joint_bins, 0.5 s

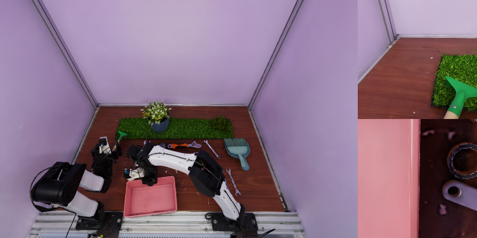R joints 63 123 102 -67 -8 -33, 166 85 72, -11 8 -99, 99 12 -10, 36. L joints -6 90 8 74 -22 4, 344 335 115, 95 28 -14, 27 -96 -12, 93. Camera -132 -65 886, 65 1 -76, 1 -100 -1

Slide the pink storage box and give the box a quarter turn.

128 128 128 128 128 128 100 128 128 128 128 128 128 255
